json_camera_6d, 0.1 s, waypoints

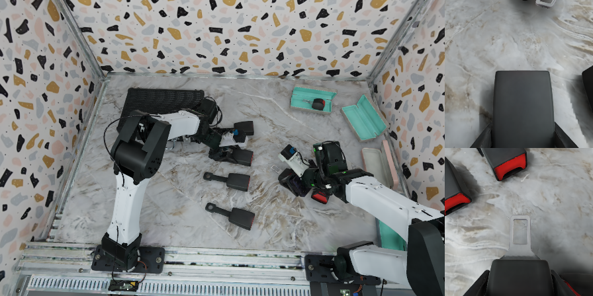R 210 94 842, -46 7 88, 68 -60 41, 51. L 49 26 919, 75 50 44, -25 82 -51, 48. Camera 823, 0 -51 -86
{"right": {"position": [0.210, 0.094, 0.842], "rotation": [-0.562, -0.794, -0.230, 0.684, -0.603, 0.411], "gripper": 0.051}, "left": {"position": [0.049, 0.026, 0.919], "rotation": [0.613, -0.277, -0.740, -0.246, 0.822, -0.513], "gripper": 0.048}}

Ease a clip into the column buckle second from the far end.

{"right": {"position": [0.201, 0.056, 0.843], "rotation": [-0.678, -0.610, -0.411, 0.422, -0.780, 0.462], "gripper": 0.010}, "left": {"position": [0.036, 0.045, 0.938], "rotation": [0.689, -0.267, -0.674, -0.235, 0.797, -0.557], "gripper": 0.005}}
